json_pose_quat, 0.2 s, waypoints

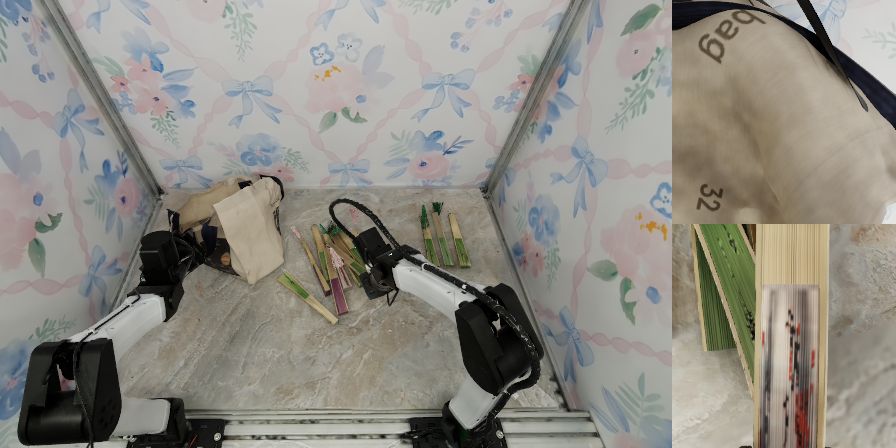R 338 -161 72, 38 -5 -92, 36 -91 20, 28. L 426 330 178, 94 10 -33, 25 47 85, 7. Camera -120 -40 889, 63 0 -78, -1 -100 0
{"right": {"position": [0.338, -0.161, 0.072], "rotation": [0.067, 0.960, 0.200, 0.183], "gripper": 0.028}, "left": {"position": [0.426, 0.330, 0.178], "rotation": [0.475, 0.392, 0.714, 0.331], "gripper": 0.007}}

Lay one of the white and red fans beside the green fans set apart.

{"right": {"position": [0.363, -0.188, 0.077], "rotation": [0.041, 0.972, 0.158, 0.171], "gripper": 0.000}, "left": {"rotation": [0.476, 0.392, 0.714, 0.332], "gripper": 0.000}}
